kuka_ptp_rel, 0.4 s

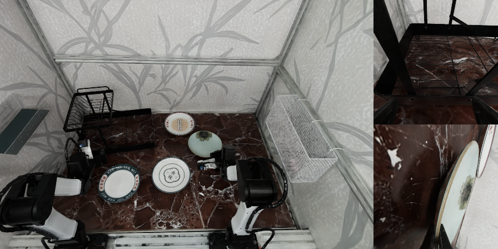R joints 1 102 34 28 -15 -103, 404 -260 30, 75 26 -61, 58 21 79, 6. L joints 5 90 21 47 -4 -4, 385 348 90, 92 15 -37, 18 -98 4, 95. Camera -136 -85 902, 66 -3 -75, -2 -100 3

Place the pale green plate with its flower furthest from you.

R: PTP_REL {A1 0.20, A2 -0.12, A3 0.05, A4 -0.08, A5 0.31, A6 0.31}
R: GRIP(23.8)
